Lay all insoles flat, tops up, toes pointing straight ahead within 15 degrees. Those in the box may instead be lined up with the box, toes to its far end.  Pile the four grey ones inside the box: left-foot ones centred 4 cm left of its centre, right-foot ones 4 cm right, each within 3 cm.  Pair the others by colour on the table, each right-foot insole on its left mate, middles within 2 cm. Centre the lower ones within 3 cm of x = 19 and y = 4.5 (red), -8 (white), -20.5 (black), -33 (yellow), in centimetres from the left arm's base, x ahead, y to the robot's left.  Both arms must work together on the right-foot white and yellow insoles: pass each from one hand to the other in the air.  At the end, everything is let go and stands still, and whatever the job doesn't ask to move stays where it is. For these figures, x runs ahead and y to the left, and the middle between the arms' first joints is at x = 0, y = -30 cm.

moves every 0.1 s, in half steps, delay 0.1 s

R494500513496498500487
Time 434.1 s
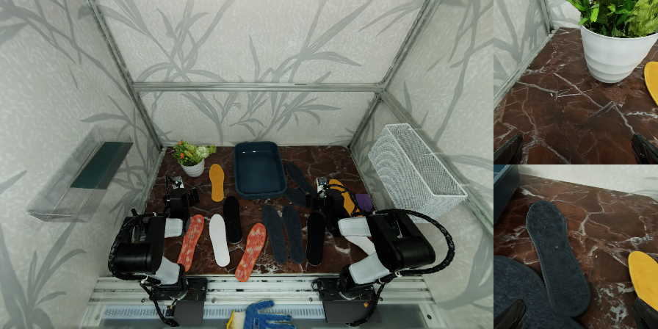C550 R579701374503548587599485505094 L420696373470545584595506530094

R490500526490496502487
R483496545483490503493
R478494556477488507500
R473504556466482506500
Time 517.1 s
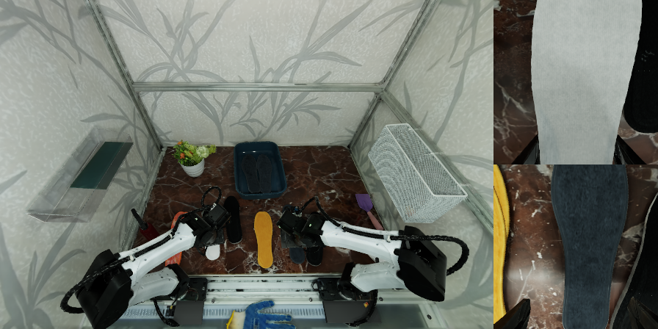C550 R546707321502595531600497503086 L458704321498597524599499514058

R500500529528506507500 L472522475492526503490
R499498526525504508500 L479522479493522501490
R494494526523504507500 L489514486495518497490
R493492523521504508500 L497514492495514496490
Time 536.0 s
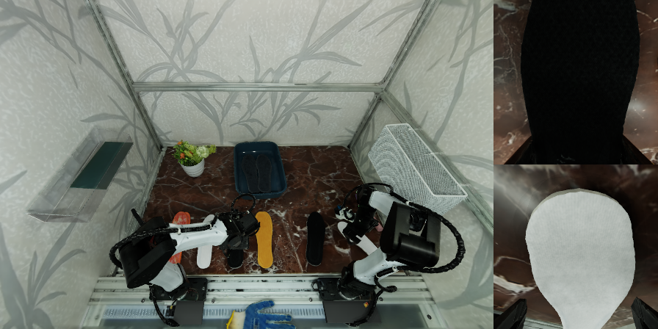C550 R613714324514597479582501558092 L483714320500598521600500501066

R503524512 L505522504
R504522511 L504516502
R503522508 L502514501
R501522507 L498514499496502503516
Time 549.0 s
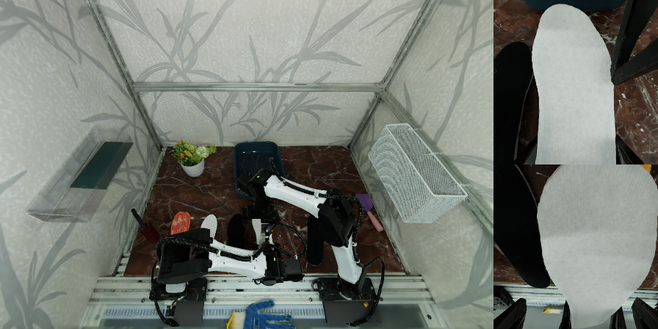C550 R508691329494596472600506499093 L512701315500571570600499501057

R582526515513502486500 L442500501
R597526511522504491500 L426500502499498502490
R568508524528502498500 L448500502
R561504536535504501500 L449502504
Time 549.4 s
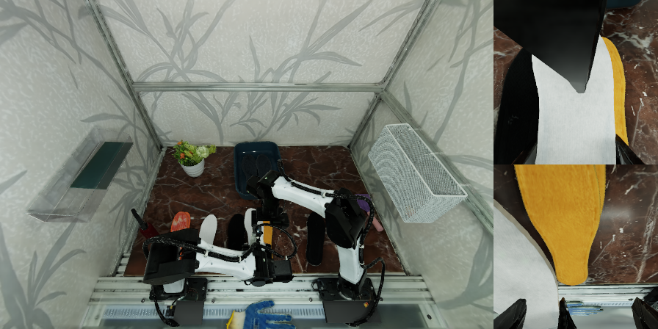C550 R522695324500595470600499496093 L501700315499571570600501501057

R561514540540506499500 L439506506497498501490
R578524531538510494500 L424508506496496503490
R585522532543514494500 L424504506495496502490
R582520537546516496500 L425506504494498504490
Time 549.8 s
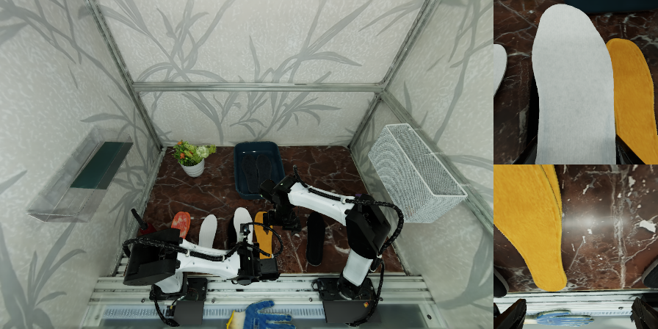C550 R532698322499598479600500493093 L491700316497571570600500504057

R582520537547518494500 L423512503493498505490
R582520537548520492500 L420514501490498506490
R584520538548520492500 L418514501488498507490
R585520536546520491500 L419514499488500507490
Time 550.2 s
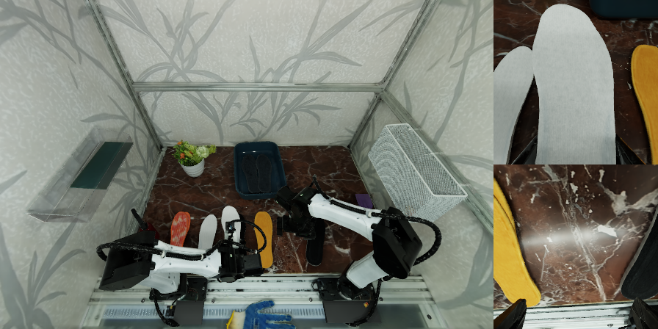C550 R547702320498600494599501484093 L476700318495572569600499508057

R587518537545520490500 L419516497489502508490
R582516537543518489500 L424518497489502510490
R574514535539516488500 L431518496489502510490
R565514536535512488500 L443518495489504508490
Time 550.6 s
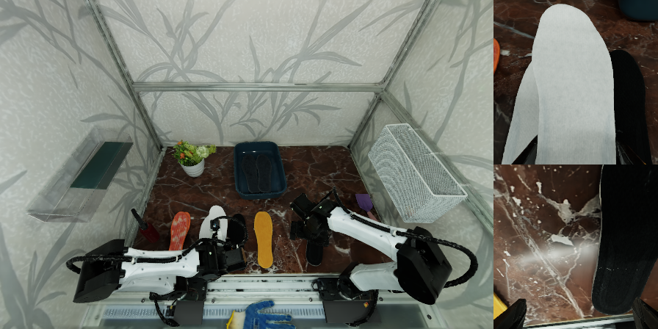C550 R557705318500600504597501477093 L465700319493573568599500510057

R554512535530510488500 L454520494489506508490
R550510535528508489500 L463522493489506508490
R541506535525504490500 L472520493489506508490
R536504535523504489500 L479518492490508506490
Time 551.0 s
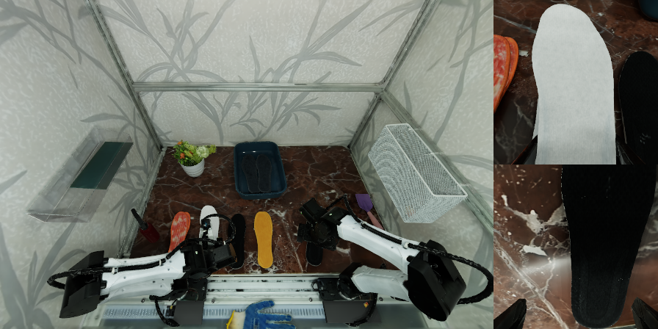C550 R563707318501600510596502473093 L458701319492573568599501511057

R533506533521502488500 L484518492491506505490
R531506533519502489500 L487520494491506505490
R532508531519502489500 L487524494493506505490
R532508531519502489500 L489524495494506504490
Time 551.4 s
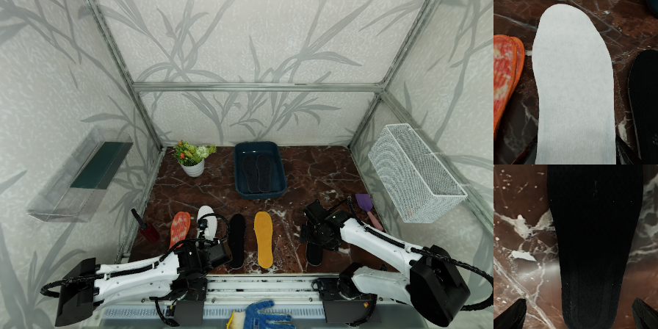C550 R566709318501599511596502472093 L454703319491574567599503510057

R527506531519500489500 L494520495493506501490
R525502532519500489500 L500514496494504499490
R519498534519500489500 L506510496494504499490
R519496534518502491500 L509510495494504499490
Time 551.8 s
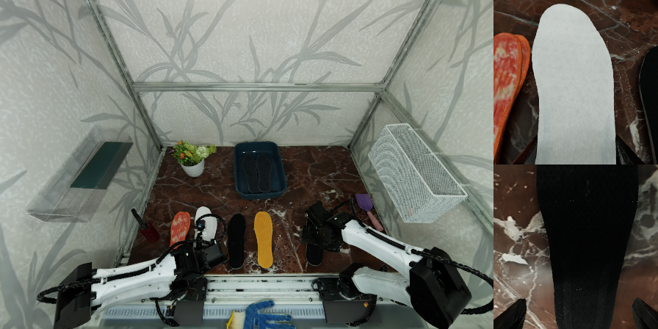C550 R567710318501599512596502472093 L453703319491573567599503509057

R520496532516502490500 L507512495494504499490
R518496531516502490500 L507512495494504499490
R517496526514502489500 L506510496496504500490
R513498519511502492500 L505506498
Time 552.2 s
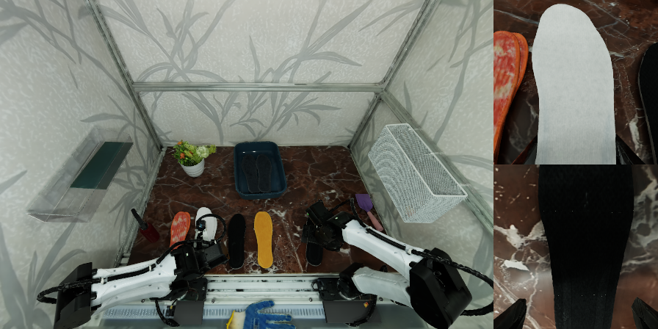C550 R568710320503599516596502472093 L454704318492575566600504508057

R510498511507502495500 L504502500
R506498505
R504500502
hold
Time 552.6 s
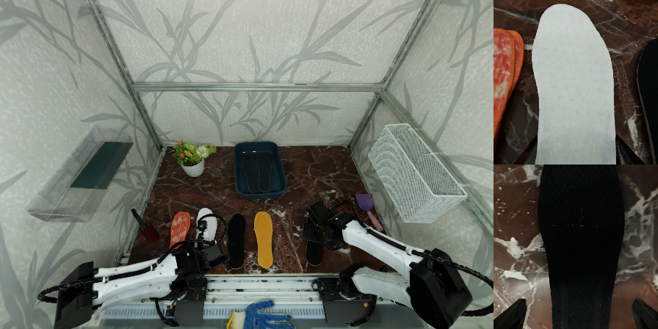C550 R569709322505598519596500472093 L454705318493575565600504507057

hold
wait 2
R501518498
R504536500
R504540500
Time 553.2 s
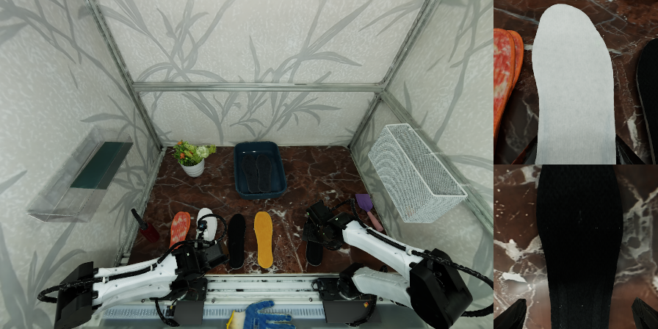C550 R570711321506598519596500471093 L454705318493575565600504507057

R500534504
R493520510
R490514511
R492512507
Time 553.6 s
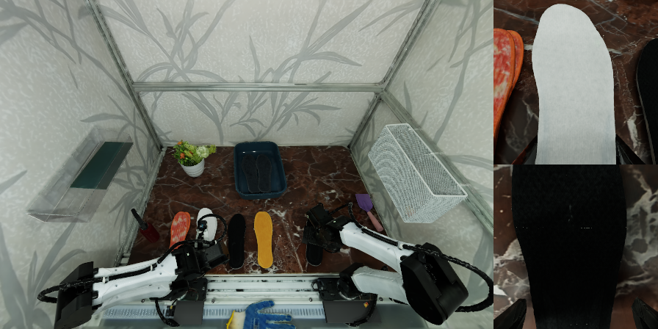C550 R570716321506598519596499471093 L454705318493575565600504507057

R494512504
R495512502
R496512500
R496512500
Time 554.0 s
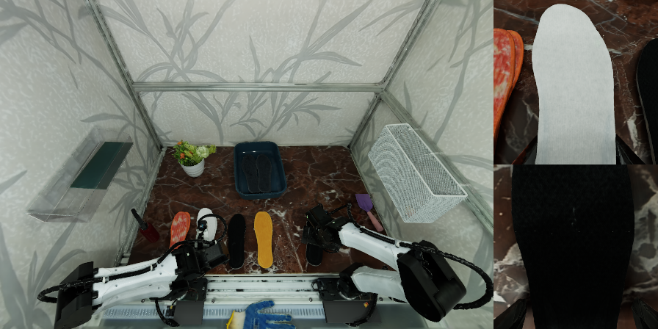C550 R570717322506598519596500471093 L454705318493575565600504507057

R496512500
R496512500
R496512500
R496512500
R496514500
R496514500500498500460
R496514500500498500460
R497514496497498501478 L499516502
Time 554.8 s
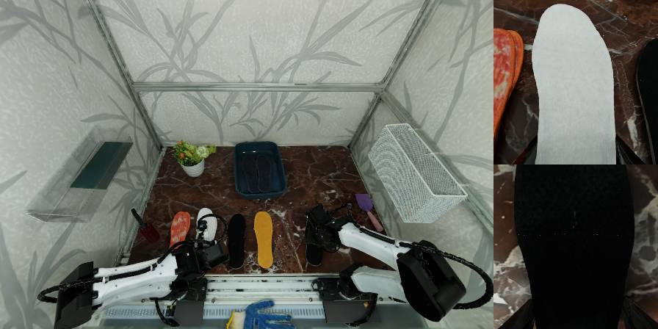C550 R570717322506598520596500471067 L454705318493575565600504507057

R498510495497500501486 L499532502
R495494496497500501486 L499540502
R495478496497498501486 L505534503
R481454493 L513518506503500495490
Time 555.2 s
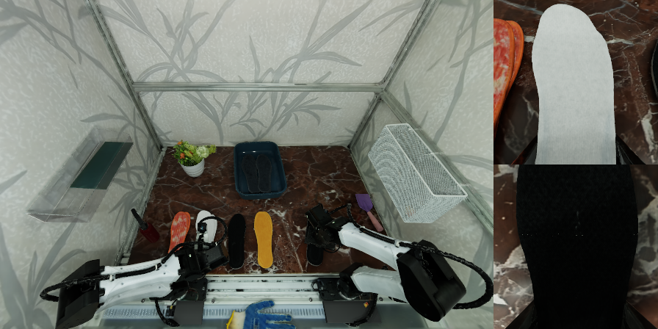C550 R570717322507598520596499471067 L452711318490576564599507507057

R465428494 L514508507503500493490
R464432501 L511502505503500495490
R459434498 L507500503
R458440486496506500490 L505502503
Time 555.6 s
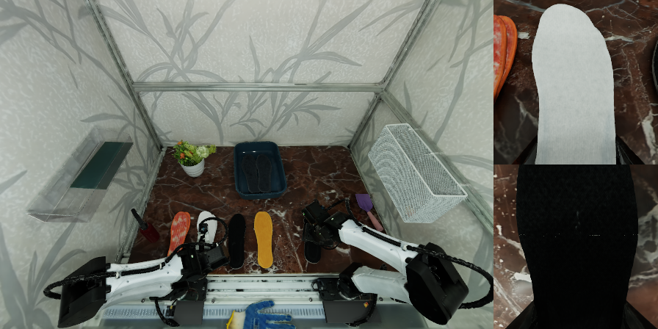C550 R565709323504598521596501474067 L454712318491576565600505508057

R446434488496506498490 L504502502
R433446492498504499490 L504502502502502496516
R429462491497504496490 L502500501502500496516
R427474490497502496490 L502500501501500498512
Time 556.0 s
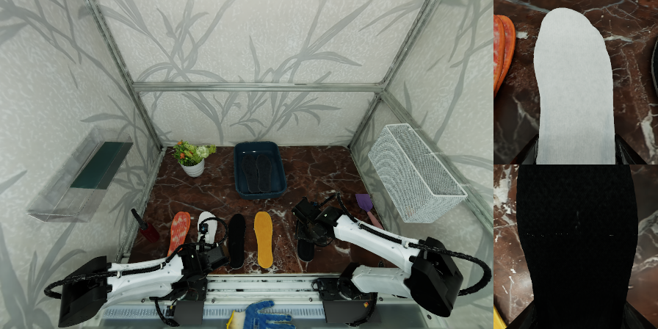C550 R553702322503598520597501478067 L454712318491576565600505507071

R423478494499502497490 L502488501
R417480498501500498490 L502478501
R416482500503498499490 L502468501
R414484499503496499490 L497456512498502499500
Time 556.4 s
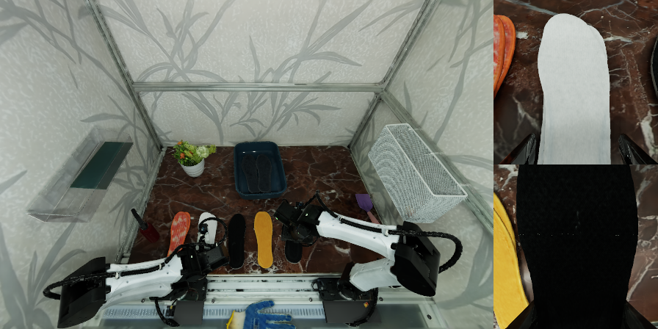C550 R540701321504598519598499482067 L454711318492575565600504507072

R414486499502496501490 L488452521494502499500
R414486499502494501490 L481454526491504500500
R414488499502494501490 L481458531481512502500
R410490497502492501490 L484460534477518502500
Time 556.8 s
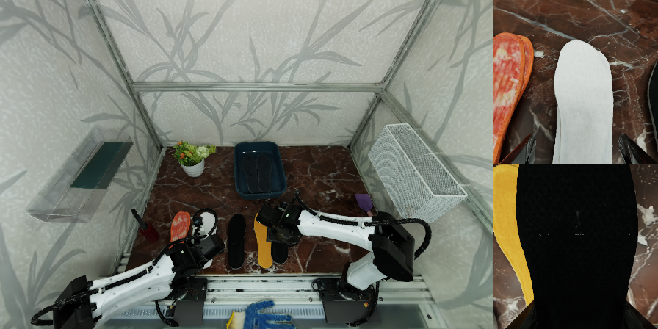C550 R526701321502598519599500488067 L449703324490576565599502514072

R412490498502492501490 L487458540474522499500
R410492497503492499490 L495458542471528495522
R411494495503492499490 L498462546469530494522
R414496494501492498490 L500464547470532492512
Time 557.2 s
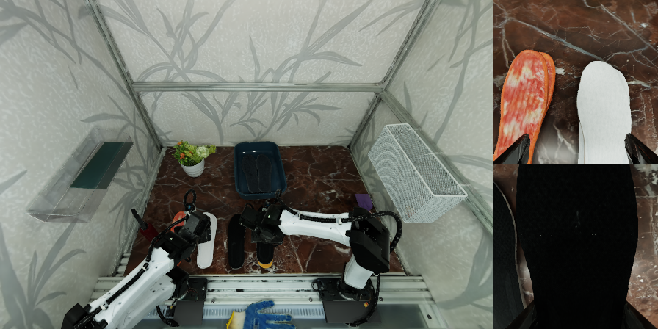C550 R509702321500598520600501496067 L441697332488584552599505515093

R417498493501492498490 L499464548472530489500
R423498494501494498490 L500464547477528489500
R430498493501496498490 L502466543481526489500
R444500491 L505470536485524489500
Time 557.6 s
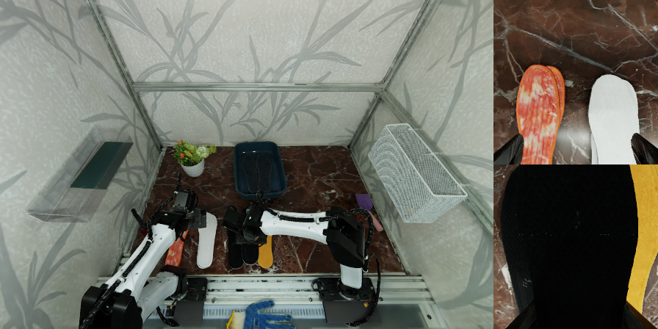C550 R497703321498598520600502500067 L437693340491590542599505509093

R455500492 L505476527489520490500
R467500491 L505478522491516491500
R473500492 L507480519493512492500
R479498492 L507480517495510491500
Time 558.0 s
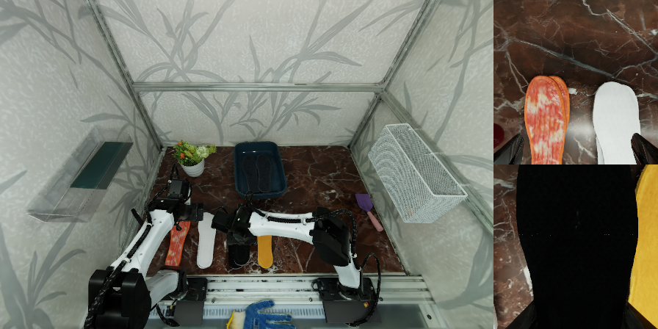C550 R490704321498598520600502501067 L435691343494593536600505505093

R482498491 L508482515497508492500
R484500492 L508484515497508492500
R484502492 L507482517500508491500
R484504492 L507482517500506491500
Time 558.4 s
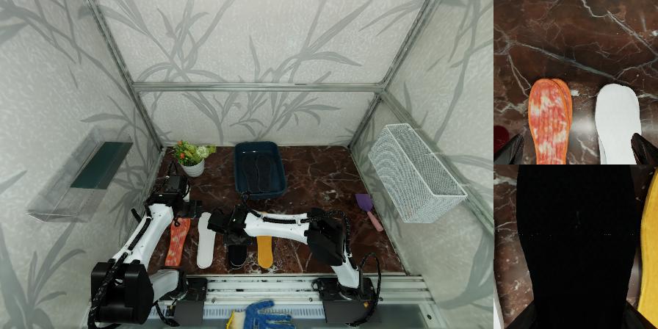C550 R488705321498598520600502501067 L434690345495594534600504503093

R484502492 L508482515502506492500
R488498492 L512484512502506492500
R495494493 L513486511502506492500
R496492494 L514488509502506492500
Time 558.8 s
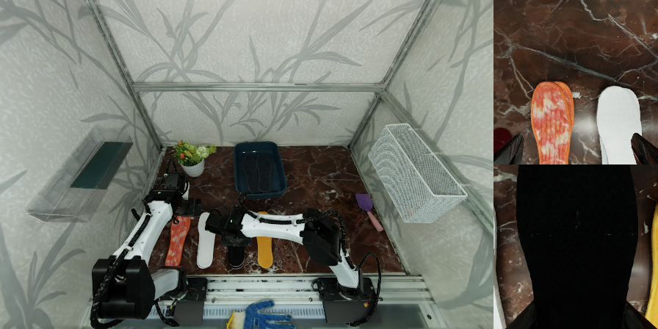C550 R486706321498598520600502501067 L433689346495594534600504503093

R496492494 L514488509502504492500
R498494495 L514488509502504492500
R502500496 L514488509502504492500
R505502498 L512488508503504495500
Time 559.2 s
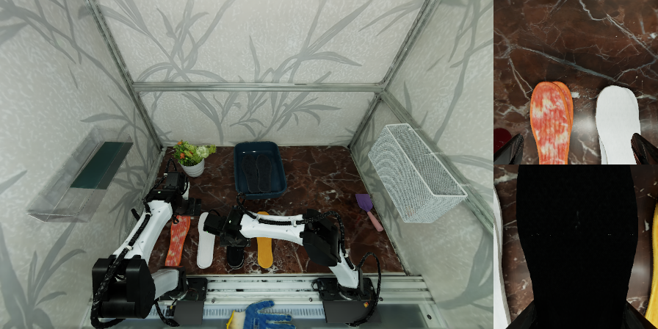C550 R486705320499598520600501500067 L434689346497594534600502502093

L509494504
L504498500
hold
hold
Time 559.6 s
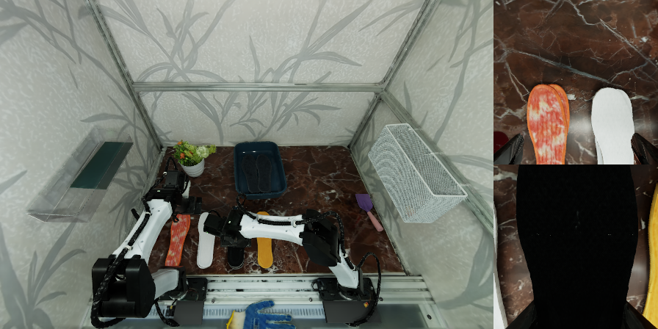C550 R486705320500598520600500499067 L435688347499594534600501501093

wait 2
R497518501
R496534503
R498544504
R501546503
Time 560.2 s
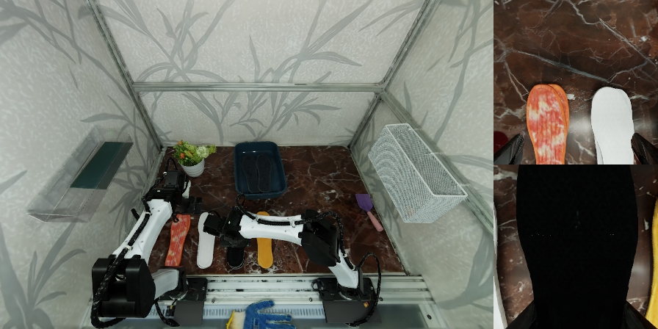C550 R486709320500598520600500499067 L435688347499594534600501500093

R501534503
R501522503
R501514503
R504512502
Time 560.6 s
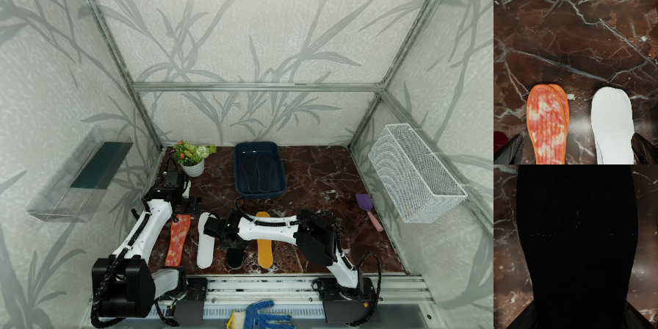C550 R485711320500598520600500500067 L435688347499594534600501500093

R506512501500500500516
R506512501500500500516
R509496500500500500513
R506476501
